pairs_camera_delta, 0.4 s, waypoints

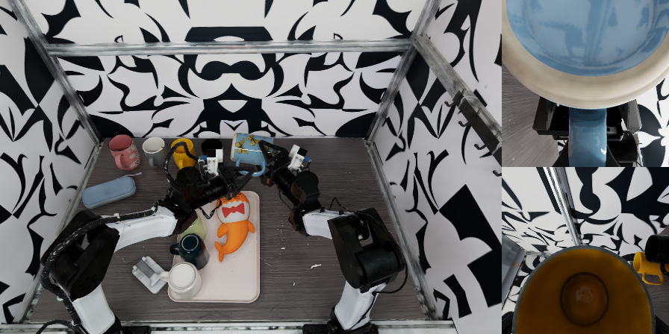R 30 -41 857, -61 -71 34, -8 49 87, 93. L -2 16 825, 87 -39 31, 9 -49 -87, 18. Camera 897, 0 -62 -78

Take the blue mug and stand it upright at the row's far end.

R: position x=-2 y=-5 z=+4 rotation rx=-0.1 ry=+0.5 rz=-0.4 grip=+1 | L: grip=-18
